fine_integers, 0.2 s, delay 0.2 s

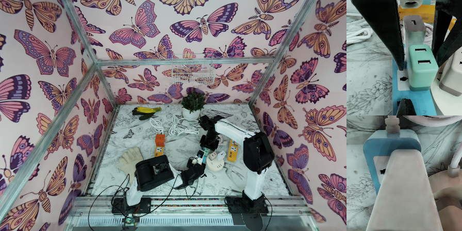R 284 -124 69, -18 7 -98, -43 -90 1, 39. L 247 -85 42, 80 -47 -36, -51 -86 1, 0. Camera -122 71 898, 64 1 -77, 0 -100 -1
28365,-12364,6878,-30204,6810,2988,3913,24670,-8466,4182,22896,-6160,15602,0

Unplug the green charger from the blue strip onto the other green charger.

28316,-12396,6887,-30221,6832,3060,3345,24301,-7883,2646,23391,-6742,15282,0
